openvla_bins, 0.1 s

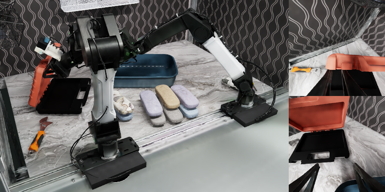R -213 -116 1210, -86 43 28, 5 -48 87, 81. L -359 -86 1004, -86 39 32, -1 -65 76, 25. Camera 667, 1 -84 -55

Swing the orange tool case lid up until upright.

136 133 122 124 140 129 220 121 127 127 130 129 129 66
